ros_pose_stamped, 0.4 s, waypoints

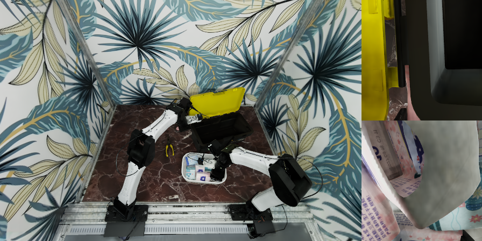R 188 -150 28, -6 12 -99, 94 -32 -10, 65. L 449 7 122, 28 -28 -92, -94 -25 -22, 29. Camera -109 59 880, 63 -2 -78, -1 -100 2
right_pose: {position: {x: 0.1880, y: -0.1501, z: 0.0282}, orientation: {x: -0.814, y: -0.577, z: -0.011, w: 0.069}}
right_gripper: {position: 0.0654}
left_pose: {position: {x: 0.4492, y: 0.0066, z: 0.1220}, orientation: {x: 0.763, y: -0.614, z: 0.203, w: 0.020}}
left_gripper: {position: 0.0287}

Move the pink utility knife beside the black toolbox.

right_pose: {position: {x: 0.1881, y: -0.1502, z: 0.0284}, orientation: {x: -0.814, y: -0.577, z: -0.011, w: 0.068}}
right_gripper: {position: 0.0532}
left_pose: {position: {x: 0.4746, y: -0.0376, z: 0.1188}, orientation: {x: 0.704, y: -0.665, z: 0.250, w: 0.013}}
left_gripper: {position: 0.0142}
